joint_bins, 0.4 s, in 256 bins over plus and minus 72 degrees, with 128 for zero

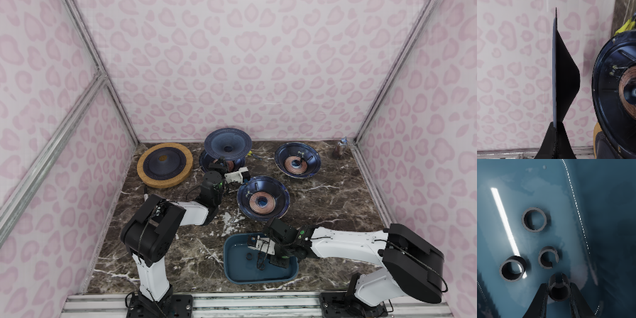R joints 56 85 40 -24 -1 -20, 162 -59 32, 17 29 -94, 97 -24 9, 19. L joints -30 105 47 56 -22 89, 470 115 194, 99 -13 -6, -6 0 -100, 2. Camera -118 65 906, 64 -1 -77, -2 -100 0

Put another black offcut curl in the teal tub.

128 128 128 128 128 128 45 128 128 128 128 128 128 4
